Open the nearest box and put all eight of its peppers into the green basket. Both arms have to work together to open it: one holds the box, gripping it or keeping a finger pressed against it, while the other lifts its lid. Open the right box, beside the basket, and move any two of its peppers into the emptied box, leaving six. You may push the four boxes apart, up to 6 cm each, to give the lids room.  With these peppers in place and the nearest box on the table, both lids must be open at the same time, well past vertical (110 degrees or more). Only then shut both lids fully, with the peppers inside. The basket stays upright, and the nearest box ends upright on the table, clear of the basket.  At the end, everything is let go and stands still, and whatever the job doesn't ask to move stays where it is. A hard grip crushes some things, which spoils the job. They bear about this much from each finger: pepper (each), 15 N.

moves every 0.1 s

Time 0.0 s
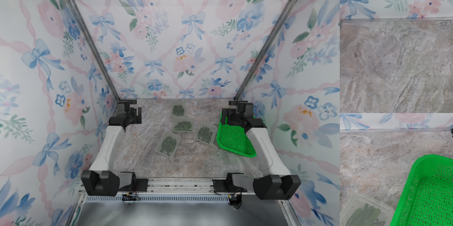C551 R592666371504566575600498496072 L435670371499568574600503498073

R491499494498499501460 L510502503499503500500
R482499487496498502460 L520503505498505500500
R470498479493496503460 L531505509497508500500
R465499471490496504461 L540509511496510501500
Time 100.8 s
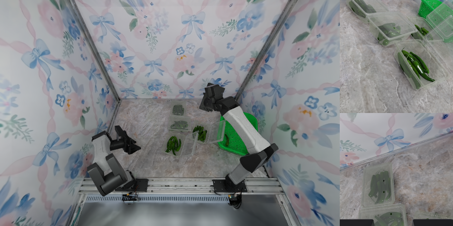C551 R551649386497566575595525482008 L444694340578543545561463429074

R540507484483488489500
R541506483484488489500
R540505482485488490500
R540508481485488490500
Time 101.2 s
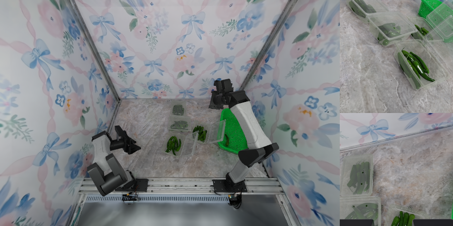C551 R563649385499574568598515486008 L444694340578543545561463429074

R539511481485488490500
R539514481485488490500
R538516482485488490500
R537518482485488491500
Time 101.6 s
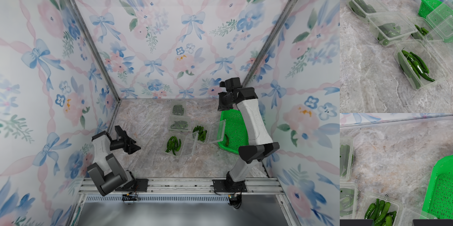C551 R579652381502583556600503493008 L444694340578543545561463429074

R536520482486490493500
R534523482486492496500
R532527482487495498500
R529532482487496499500
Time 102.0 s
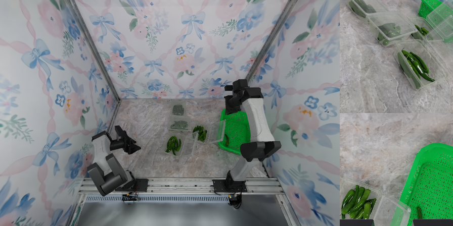C551 R591659377504589545600497497008 L444694340578543545561463429074

R526533482487497500500
R524531483490497501500
R522529485492498501500
R521531486494498501500
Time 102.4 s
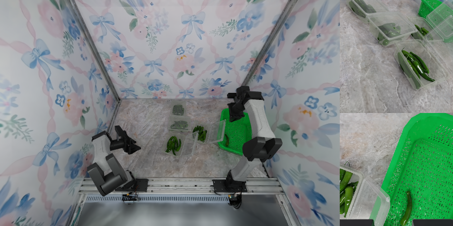C551 R599671372504595531600497497008 L444694340578543545561463429074

R519529489496499501500
R518528491498499501500
R518528492498499500500
R518529493498499500500
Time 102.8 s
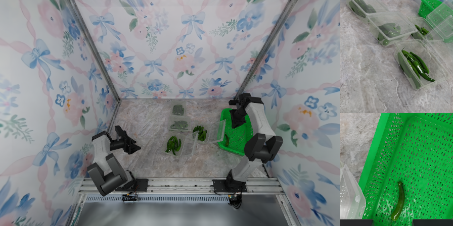C551 R607685365503598519600498496008 L444694340578543545561463429074

R518530493497499500500
R519532494496500500500
R519536494494500500500
R517539495494500500500
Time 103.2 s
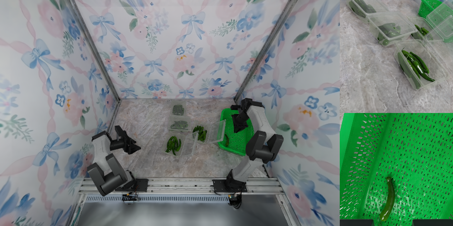C551 R613694362502599512600499495008 L444694340578543545561463429074

R516541495495499500500
R515540495
R514537497
R510526501502499498500
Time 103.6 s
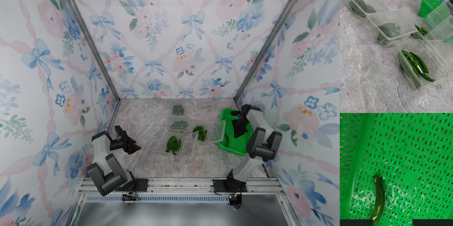C551 R617706358501600506600500495008 L444694340578543545561463429074

R507524504503499498500
R505523506503499498500
R504525504
R503521502
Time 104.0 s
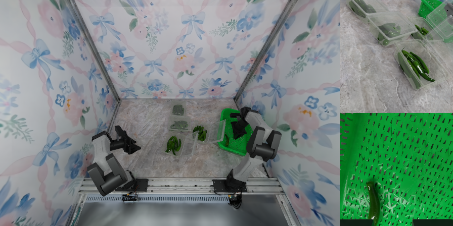C551 R618711358501600507600499496008 L444694340578543545561463429074

R503519503
R502516502
R502516502
R501516500
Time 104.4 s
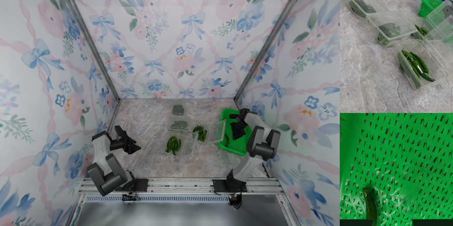C551 R618714359501600508600499496008 L444694340578543545561463429074

R501516500
R501516500
R501513500
R501510500501500499516
